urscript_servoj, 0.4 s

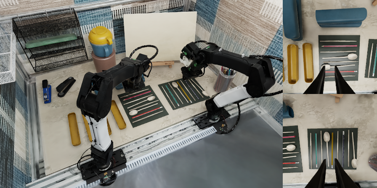R joints 15 59 47 -56 7 17, 227 -265 121, 38 -2 -92, -7 -100 -1, 23. L joints -52 95 76 -56 -16 -48, 259 50 125, 37 -4 -93, -4 -100 2, 22. Camera -382 294 851, 61 -28 -74, -42 -91 0
servoj([0.2630, 1.0282, 0.8213, -0.9692, 0.1203, 0.2992]) # right
rq_move(192) # right
servoj([-0.8997, 1.6536, 1.3346, -0.9687, -0.2825, -0.8343]) # left
rq_move(194) # left

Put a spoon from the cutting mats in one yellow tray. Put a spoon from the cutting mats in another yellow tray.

servoj([0.3036, 1.0858, 0.8963, -1.1068, 0.1159, 0.3576]) # right
rq_move(196) # right
servoj([-0.9510, 1.7760, 1.4914, -1.1165, -0.2369, -0.9210]) # left
rq_move(196) # left
